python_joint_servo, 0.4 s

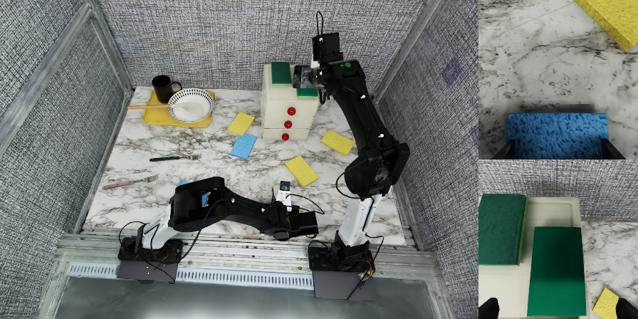R joints 16 110 120 -53 11 10, 504 -195 309, 74 1 -68, 2 -100 1, 91. L joints -83 125 82 -31 -41 -73, 167 -123 23, 68 -11 -72, -9 -99 6, 62. Camera -200 6 900, 54 3 -84, 5 -100 0
right.servo_j([0.272, 1.922, 2.086, -0.928, 0.190, 0.167])
right.gripper.move(0.091)
left.servo_j([-1.441, 2.184, 1.426, -0.538, -0.716, -1.269])
left.gripper.move(0.062)

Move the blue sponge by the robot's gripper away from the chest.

right.gripper.move(0.092)
left.servo_j([-1.441, 2.186, 1.399, -0.554, -0.757, -1.269])
left.gripper.move(0.021)
